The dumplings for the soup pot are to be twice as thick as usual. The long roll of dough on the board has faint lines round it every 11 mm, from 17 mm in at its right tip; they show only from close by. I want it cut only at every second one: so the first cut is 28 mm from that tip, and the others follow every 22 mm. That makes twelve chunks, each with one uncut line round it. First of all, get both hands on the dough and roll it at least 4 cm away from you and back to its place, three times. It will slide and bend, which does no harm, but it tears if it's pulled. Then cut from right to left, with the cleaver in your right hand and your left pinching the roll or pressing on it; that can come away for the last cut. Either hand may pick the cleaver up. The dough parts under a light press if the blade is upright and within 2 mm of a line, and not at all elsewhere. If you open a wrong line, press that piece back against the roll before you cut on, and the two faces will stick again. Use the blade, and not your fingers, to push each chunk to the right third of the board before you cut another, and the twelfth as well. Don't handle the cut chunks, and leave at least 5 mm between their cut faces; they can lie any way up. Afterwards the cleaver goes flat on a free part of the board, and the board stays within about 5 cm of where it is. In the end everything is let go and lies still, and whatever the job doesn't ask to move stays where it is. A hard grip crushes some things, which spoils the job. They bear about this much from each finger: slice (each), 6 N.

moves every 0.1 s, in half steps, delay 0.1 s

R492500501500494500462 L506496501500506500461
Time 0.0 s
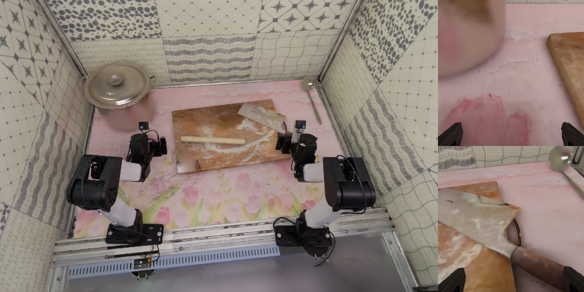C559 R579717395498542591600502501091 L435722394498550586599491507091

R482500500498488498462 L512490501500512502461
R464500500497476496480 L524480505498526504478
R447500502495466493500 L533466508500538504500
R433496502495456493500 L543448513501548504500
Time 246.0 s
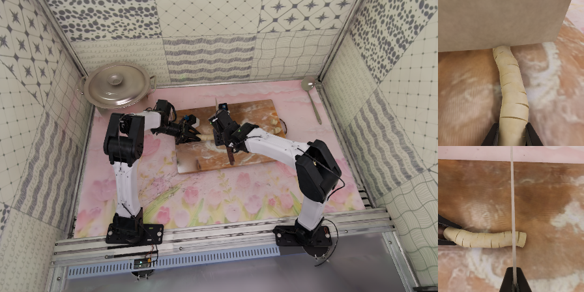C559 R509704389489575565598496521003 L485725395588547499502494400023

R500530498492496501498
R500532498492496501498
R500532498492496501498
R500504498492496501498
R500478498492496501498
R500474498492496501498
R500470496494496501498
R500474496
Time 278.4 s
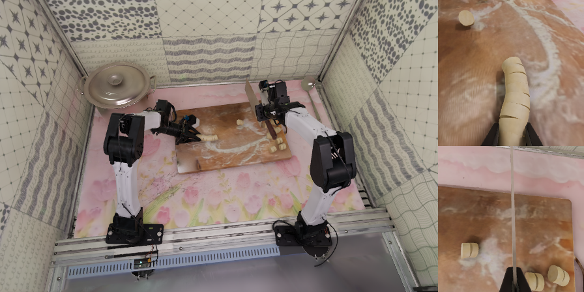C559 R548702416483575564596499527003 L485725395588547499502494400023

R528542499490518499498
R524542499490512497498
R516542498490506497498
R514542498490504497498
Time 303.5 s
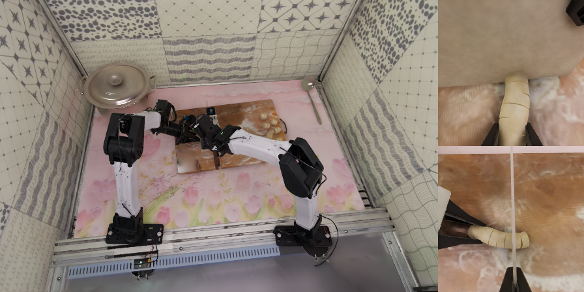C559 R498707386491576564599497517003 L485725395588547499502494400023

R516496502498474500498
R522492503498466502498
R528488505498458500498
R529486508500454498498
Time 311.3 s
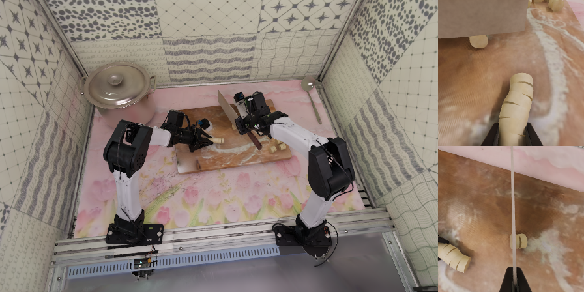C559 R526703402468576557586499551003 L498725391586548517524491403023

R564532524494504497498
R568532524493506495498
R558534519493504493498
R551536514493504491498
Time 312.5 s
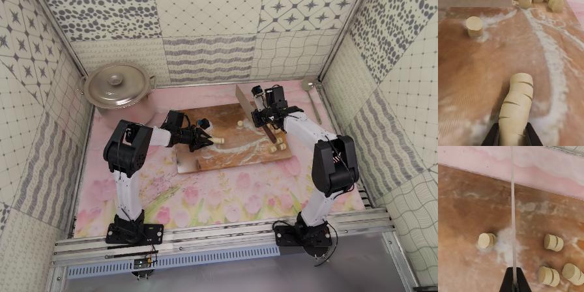C559 R543703411473575560589496545003 L498725391586548517524491403023

R506534499490496501498
R500534496490496501498
R497532494490496501498
R495532493490496501498
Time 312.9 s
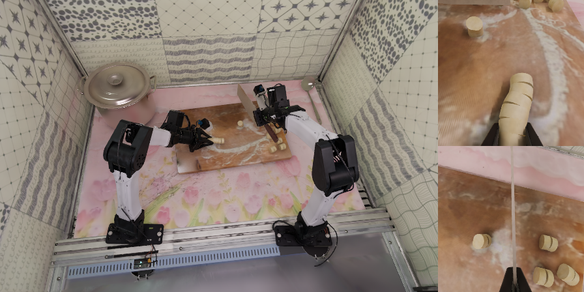C559 R544703411473575560590496544003 L498725391586548517524491403023

R495532493490496501498
R495532493490496501498
R497528494492496501498
R499520494494496501498
R500508496
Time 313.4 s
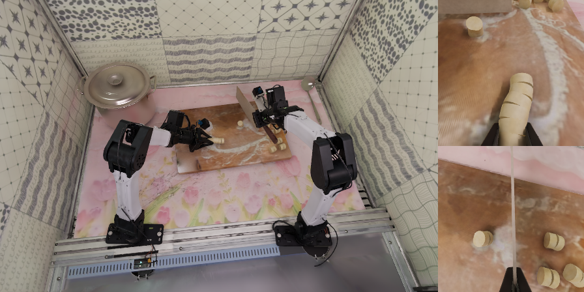C559 R544707411472577557589498546003 L498725391586548517524491403023

R502504498
R502504498
R502504498
R500504498
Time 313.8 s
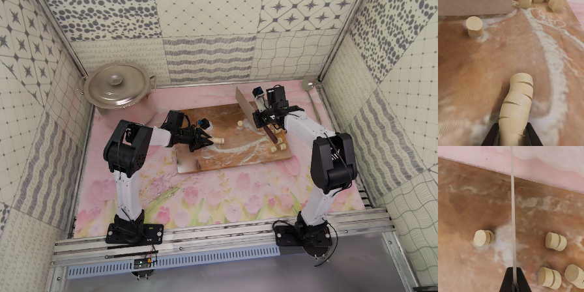C559 R544707411471577556588499547003 L498725391586548517524491403023

R500504498
R500504498
R502504498
R500504498
R500504498
R500504498
R498496498
R497488496
R491472493
R483454494500504500498
R469438490504506500498
R451428488506510501498
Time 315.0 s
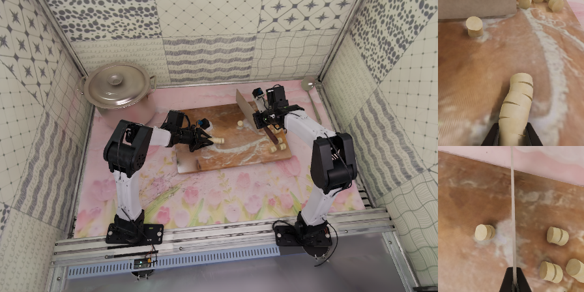C559 R543706409472580554589500546003 L498725391586548517524491403023

R436436478506512501498
R433440472506514501498
R443452475508514501498
R452462478508514503498
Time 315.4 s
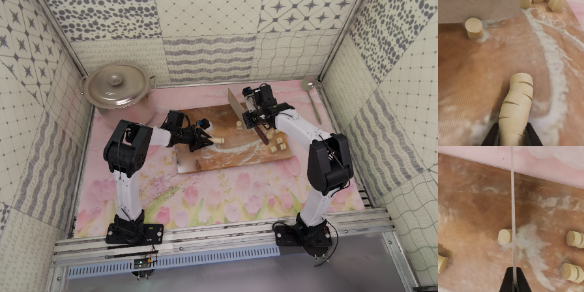C559 R532703405475580554589498545003 L498725391586548517524491403023

R466476484508510503498
R473486489507508505498
R481496492507504505498
R487504492507504505498
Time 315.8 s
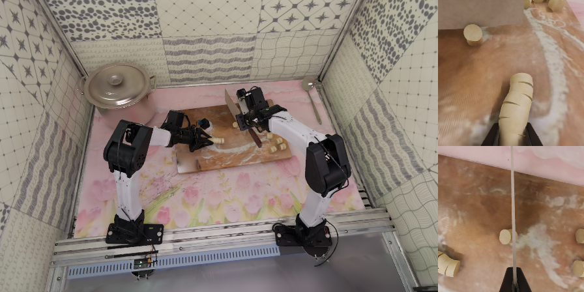C559 R529703404478580556591496541003 L499725391586548517524491403023

R487506492505502505498
R487510492
R485510490
R487512490
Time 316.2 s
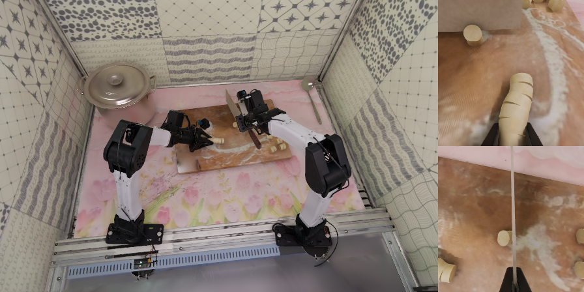C559 R529705405478578558592496540003 L499725391586548517524491403023

R487512490
R487514490
R487518488
R488516486
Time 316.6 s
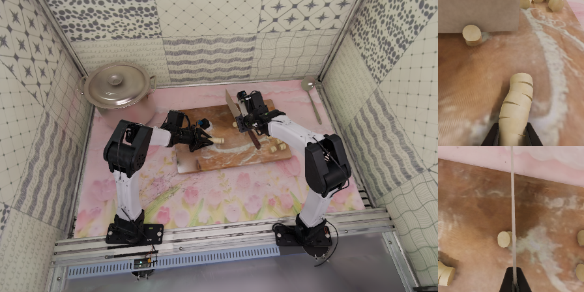C559 R529706405478577560592496540003 L499725391586548517524491403023

R490516487
R490514485
R490514485
R490514485
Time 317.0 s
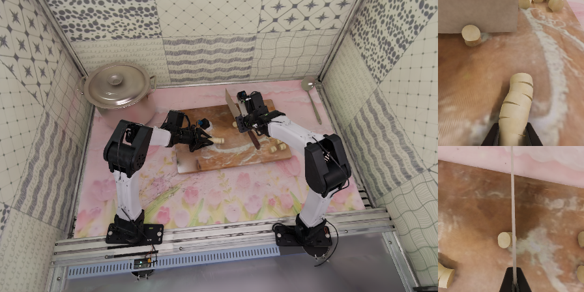C559 R529706405477577560592496539003 L499725391586548517524491403023

R490514485
R490514485
R492514485
R492512485494496501498
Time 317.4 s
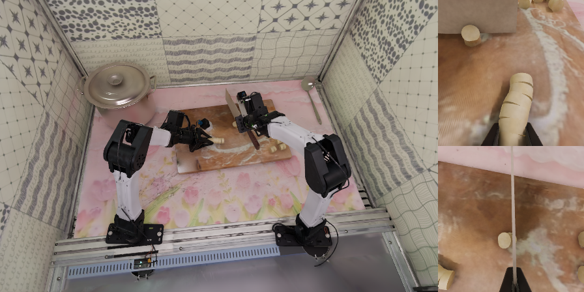C559 R528706405478576561592496539003 L499725391586548517524491403023

R492512485494496501498
R494512485494496501498
R494512487494496501498
R494510487494496501498
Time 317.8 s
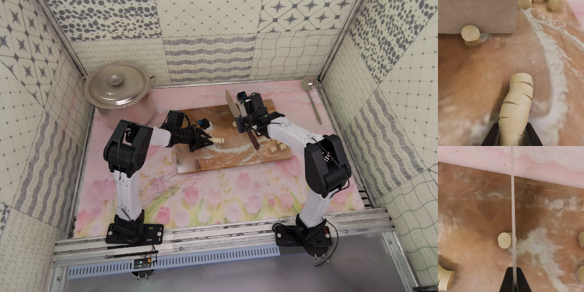C559 R528706405478576562592496538003 L499725391586548517524491403023

R494510487494496499498
R494510487494496499498
R496510487494496499498
R495510489494496499498
R495510489494496499498
R495510489494496499498
R495508491
R495506491
R495506491
R495506491
R495506493
R497506494
R497506494
R497506494
R497506494
R497506494
R497506494
R497506494
R497506494
R497506494
R497506496
R497506496
R499504496
R500500496
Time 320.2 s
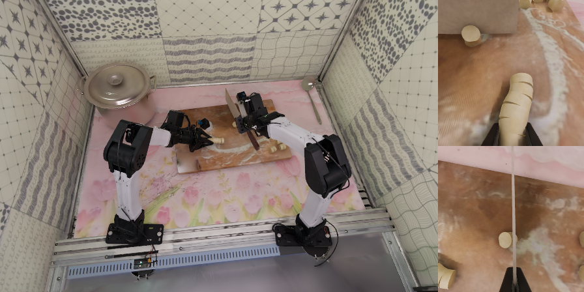C559 R528706405478576561592496539003 L499725391586548517524491403023

R504494499
R508488501
R510476501
R511464505
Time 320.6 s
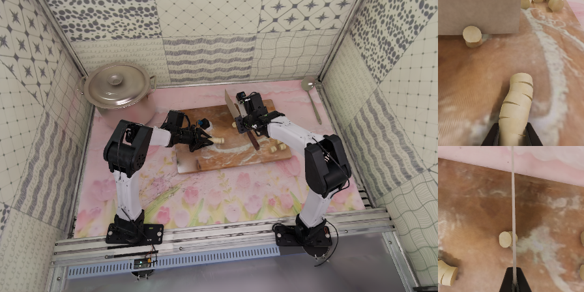C559 R528706404477578559591497541003 L499725391586548517524491403023

R513452508
R514440514506506501498
R518438520512508499498
R522432531518512498498
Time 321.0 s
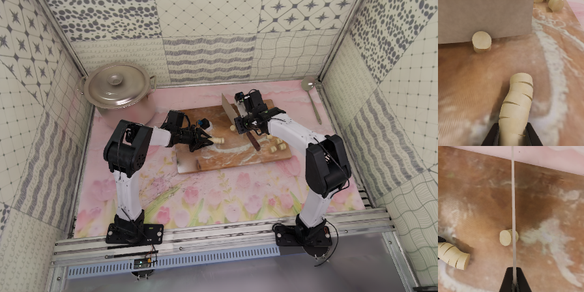C559 R526705400473582550589502546003 L499725391586548517524491403023

R529434544524514499498
R530436548526516499498
R532436554529518497498
R533436556531518498498
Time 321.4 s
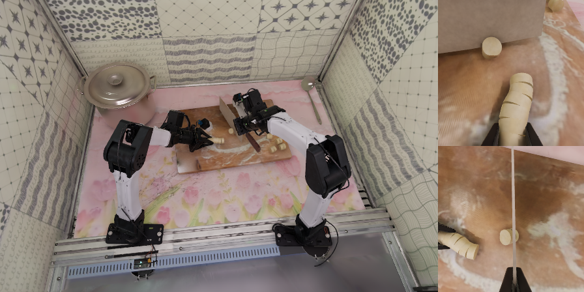C559 R525705398471584546588504547003 L499725391586548517524491403023

R533436556531518498498
R535436561532520498498
R535438559532520498498
R535440557531520496498
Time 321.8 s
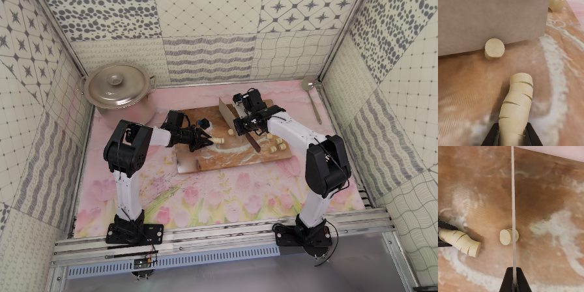C559 R525705397471584545588505547003 L499725391586548517524491403023

R531442556531518496498
R528444554531518496498
R523448555531516498498
R518456549527514497498
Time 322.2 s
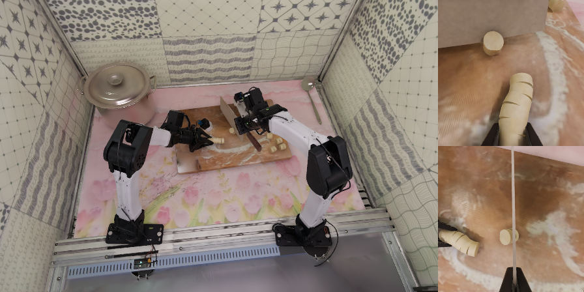C559 R527701399472583549589503545003 L499725391586548517524491403023

R511468540523510497498
R507480529516508498498
R504490519510506499498
R501496510506502499498
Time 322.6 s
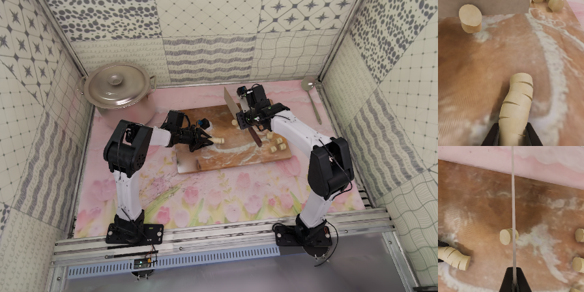C559 R528697403475578557591498542003 L499725391586548517524491403023

hold
R498504500
R499506496
R500506496
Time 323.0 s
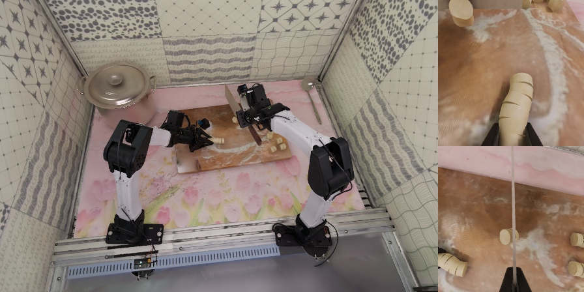C559 R528697404476577559591498541003 L499725391586548517524491403023

R500508496
R500508496
R499508496
R500508496
R500506496
R500506496
R504508499498502500498
R510508501
R521510509498508500498
R532508516498510502498
R541510523498514502498
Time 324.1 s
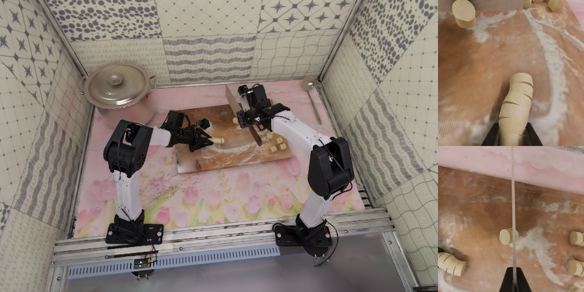C559 R530697405477578559592497539003 L499725391586548517524491403023

R545514526498516502498
R543516523498516502498
R540520523496516501498
R536524520496514500498
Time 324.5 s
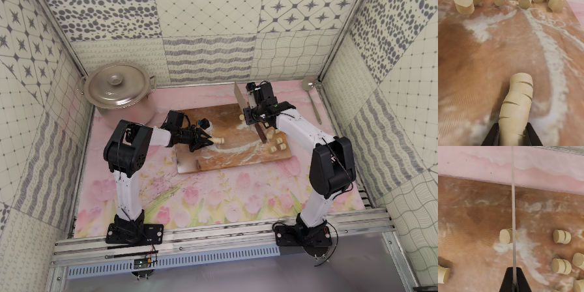C559 R537697408481577561595498532003 L499725391586548517524491403023

R532528520496514500498
R520530515496510500498
R513536512494506499498
R511542507494504499498
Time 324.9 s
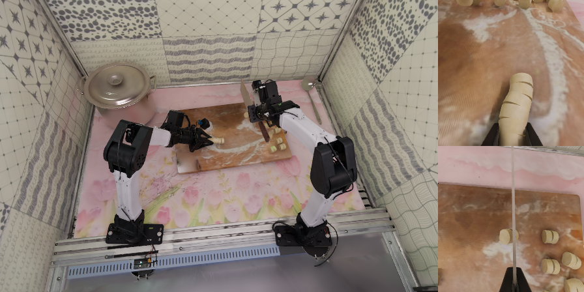C559 R541697410483576562596499528003 L499725391586548517524491403023

R511546507494504499498
R511550507494504499498
R507542507494502499498
R503540508494502499498
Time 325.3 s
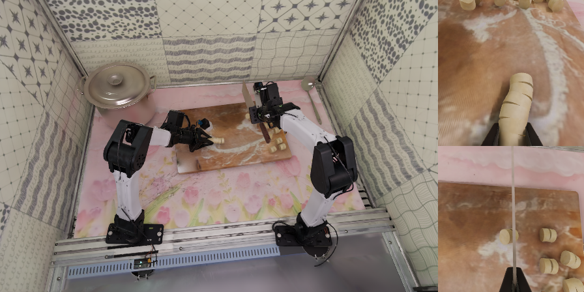C559 R542700410484577562596499527003 L499725391586548517524491403023

R503540508
R503540506494500499498
R505542505494500499498
R503538504492500499498
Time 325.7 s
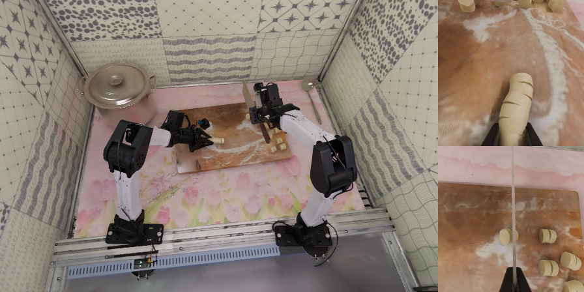C559 R543701411484576563596499526003 L499725391586548517524491403023

R501534504494500499498
R500532504494500499498
R498530504494500499498
R498530502494500499498
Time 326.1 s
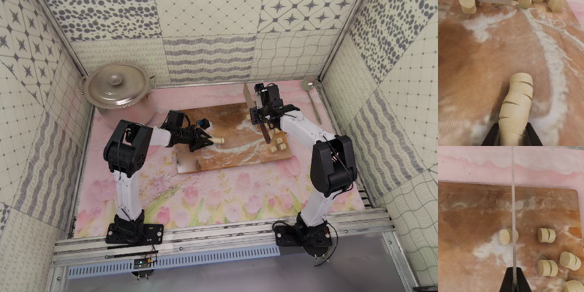C559 R543702411484576563597499526003 L499725391586548517524491403023

R500528502494500499498
R500518500
R500506500
hold
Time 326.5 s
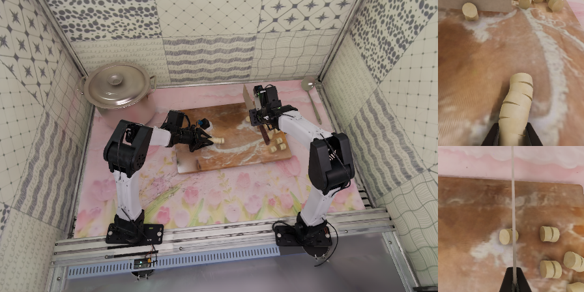C559 R543705411485578561597499526003 L499725391586548517524491403023

hold
R502502500
hold
R506504501
R508506501498502498498
R510506501
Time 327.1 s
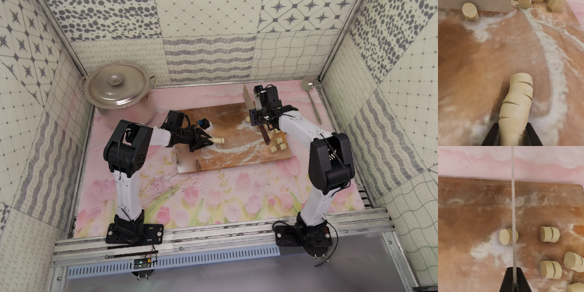C559 R543705412484578561597500526003 L499725391586548517524491403023

R512506501498504498498
R516506502
R520506502498506498498
R522506503498506498498
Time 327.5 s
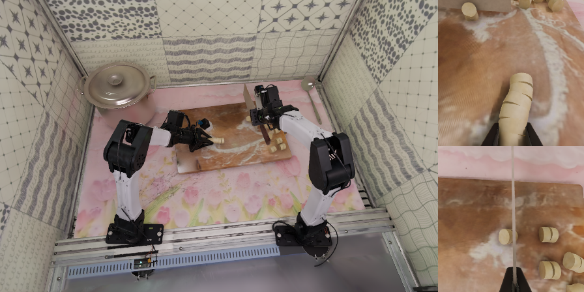C559 R544705412484578561597500525003 L499725391586548517524491403023

R522506503498506498498
R522506503498506498498
R520506502498506498498
R516504500
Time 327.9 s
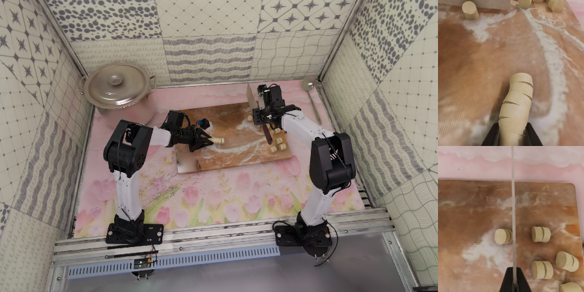C559 R547706413486578561597500523003 L499725391586548517524491403023

R512504499
R508504499
R504504499
R504504499
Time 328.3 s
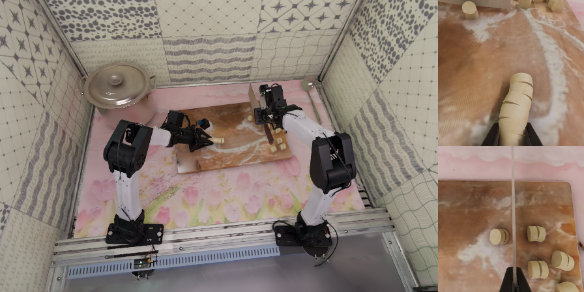C559 R548706413486578561598500522003 L499725391586548517524491403023

R502502498
R502502498
hold
hold
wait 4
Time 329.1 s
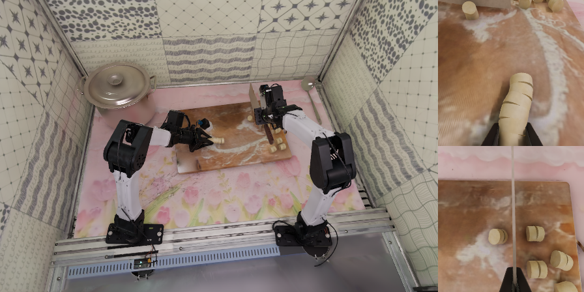C559 R549706413487578561598499522003 L499725391586548517524491403023

hold
R500496498
R502490498
R502474498
R502460500
R500444504
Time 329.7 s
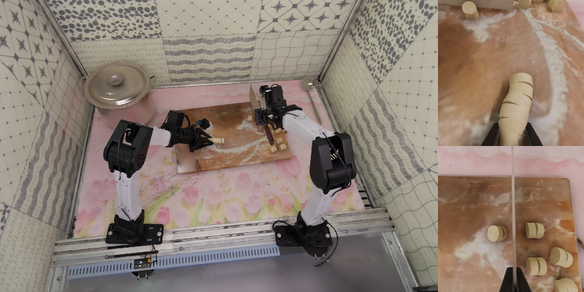C559 R549707412488580559598499522003 L499725391586548517524491403023

R499430510506500501498
R501432508508500501498
R501440504506500503498
R502454500
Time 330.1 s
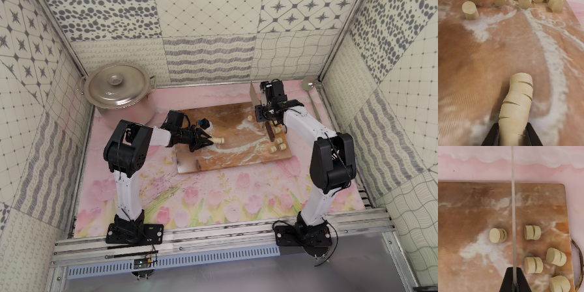C559 R549702413488580559598499521003 L499725391586548517524491403023

R502458502
R500458504508500503498
R499458506508500503498
R499456508510500503498
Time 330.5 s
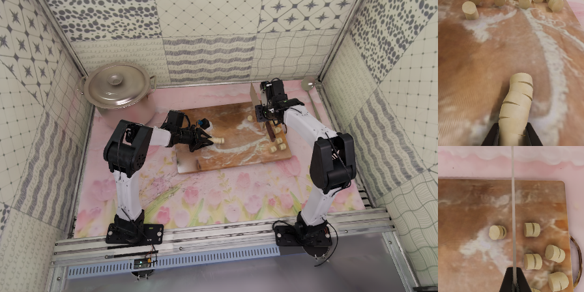C559 R549702412489581558598499521003 L499725391586548517524491403023

R499456508510500503498
R499460508510500503498
R500468504508500503498
R500476500
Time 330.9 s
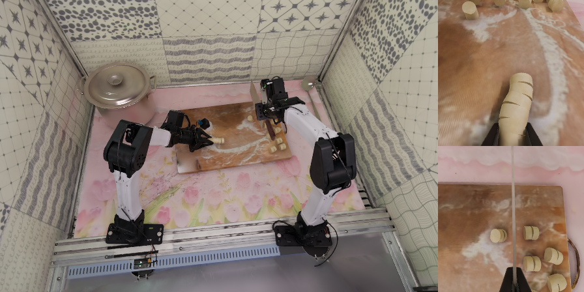C559 R549698413488579560598499521003 L499725391586548517524491403023

R500486500
R500494500
hold
hold
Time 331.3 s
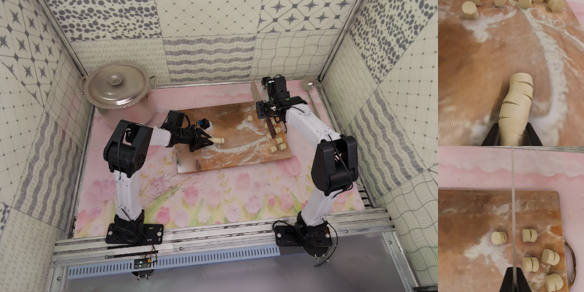C559 R549696413488578561598499521003 L499725391586548517524491403023

hold
R485498490
R472492480500504500498
R452486464500506500498
R435480452500510500498
R437482452500510500498
R442490451498516500498
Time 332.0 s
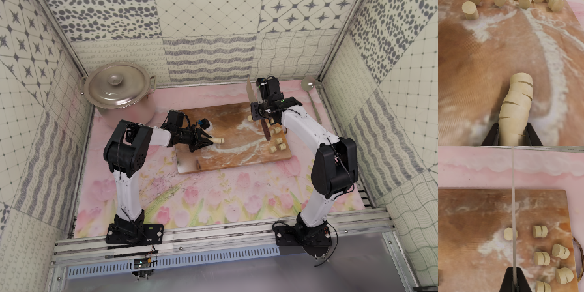C559 R539693407487577562598499521003 L499725391586548517524491403023

R449498454498520498498
R448498451499522496498
R442498451500522496498
R440496450500522498498
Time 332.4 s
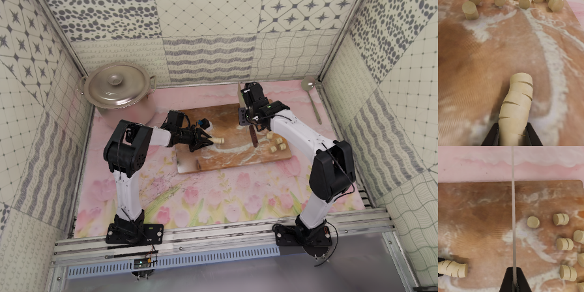C559 R528692399490578562599499517003 L499725391586548517524491403023

R445502455500524496498
R447512453501526494498
R449526454499526492498
R460538461495524489498
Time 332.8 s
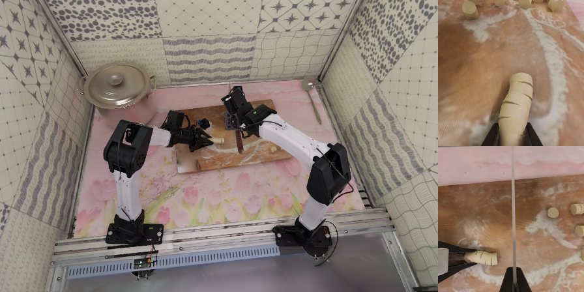C559 R516687391491576565599502511003 L499725391586548517524491403023

R466552462494524487498
R474554465496524487498
R482548470497522488498
R485548476499518488498
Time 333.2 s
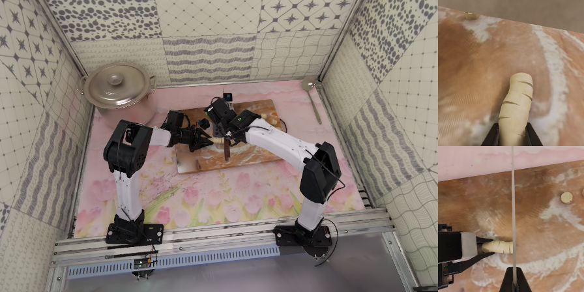C559 R508690385495578563600503504003 L499725391586548517524491403023

R492548485500516486498
R495548491502516486498
R499550494500512484498
R500548496500510484498
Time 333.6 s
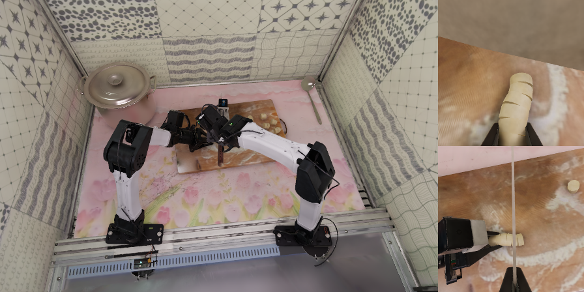C559 R505693382497578563600503500003 L499725391586548517524491403023

R504546500502508484498
R506540501502506484498
R506540503502506486498
R504546502502506486498
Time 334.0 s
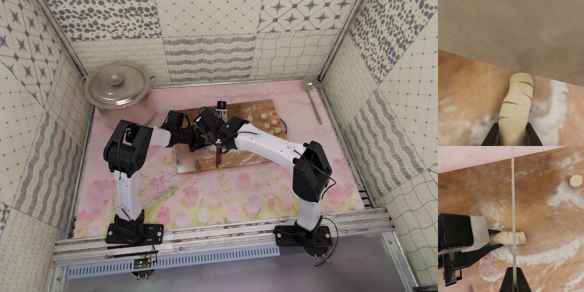C559 R504695382498578563600503499003 L499725391586548517524491403023

R502548500502506484498
R504550500502504484498
R506546499500504484498
R510542499500504484498
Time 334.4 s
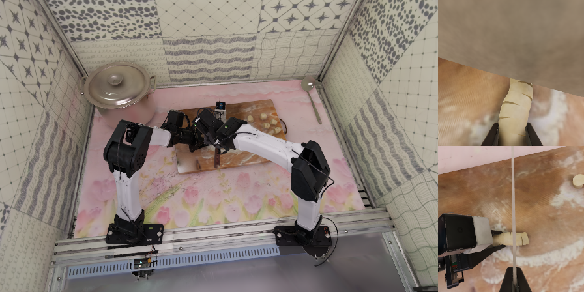C559 R503696383498577563600504498003 L499725391586548517524491403023

R512544497500504482498
R512544497500504482498
R512544497500504482498
R510540497498504484498
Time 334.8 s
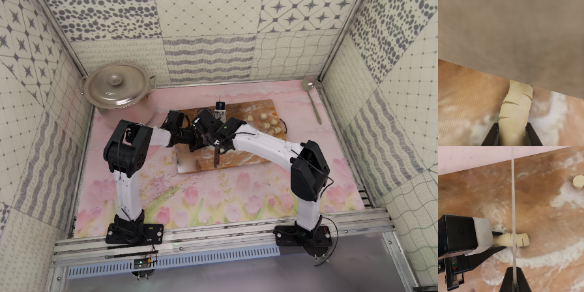C559 R503698383500577564600502498003 L499725391586548517524491403023

R511528495499502488498
R508510497501502494498
R508500499
R504492500
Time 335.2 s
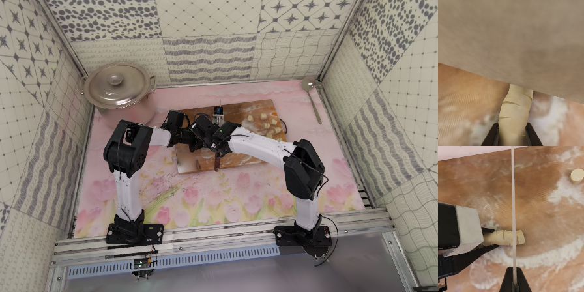C559 R504702382505577563600496497003 L499725391586548517524491403023

R502492500
R500494500
R500494500
R500494500
R500494500
R500494500
R500494500
R500494500
R500494500
R500494500
R500494500
R498494500
R498494500
R496494500
R494494499
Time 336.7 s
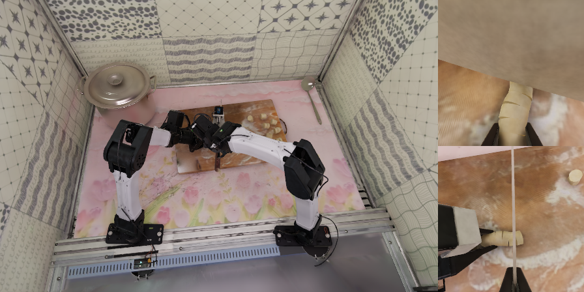C559 R504702382505577563600496497003 L499725391586548517524491403023

R492498501
R488500501
R488504501
R488508503
R488512503
R490514503
R490514501
